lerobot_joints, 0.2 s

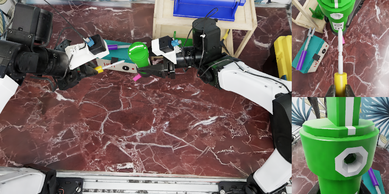R joints 27 102 63 18 -64 -31, 327 34 215, -4 99 -16, 98 7 19, 40. L joints -13 73 78 -64 28 52, 271 158 262, 31 -56 -77, -93 -33 -14, 15. Camera -49 19 822, 41 0 -91, 2 -100 1
{"right_j1.pos": 27.4, "right_j2.pos": 101.8, "right_j3.pos": 63.3, "right_j4.pos": 18.2, "right_j5.pos": -63.8, "right_j6.pos": -30.6, "right_grip.pos": 43, "left_j1.pos": -13.0, "left_j2.pos": 72.8, "left_j3.pos": 78.1, "left_j4.pos": -64.0, "left_j5.pos": 28.2, "left_j6.pos": 51.6, "left_grip.pos": 16}

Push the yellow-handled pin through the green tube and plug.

{"right_j1.pos": 27.4, "right_j2.pos": 101.8, "right_j3.pos": 63.3, "right_j4.pos": 18.3, "right_j5.pos": -63.8, "right_j6.pos": -30.6, "right_grip.pos": 0, "left_j1.pos": -13.1, "left_j2.pos": 72.9, "left_j3.pos": 78.2, "left_j4.pos": -63.1, "left_j5.pos": 28.5, "left_j6.pos": 51.5, "left_grip.pos": 0}
